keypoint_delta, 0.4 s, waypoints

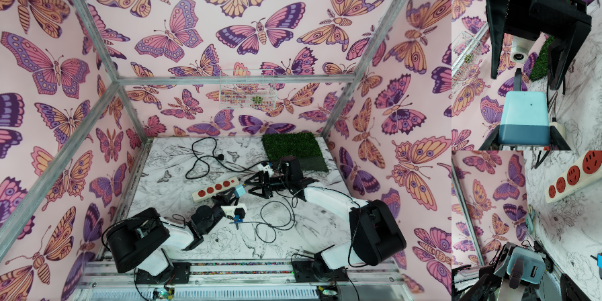R 96 690 398, -95 31 3, 30 95 -8, 66. L 34 708 378, 65 2 76, 41 83 -38, 40. Camera 871, 0 75 66, 100 0 0

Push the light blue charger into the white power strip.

R485486500505528520510508491 L501502492459456537494521500
